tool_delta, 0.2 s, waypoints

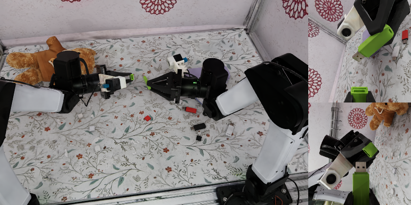R -6 530 439, -99 4 11, 5 99 15, 18. L -84 542 482, 90 21 39, 10 76 -64, 17. Camera 691, 0 82 58, 100 0 0

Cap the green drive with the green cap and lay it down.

R489475510512489508482 L525476500511517553483
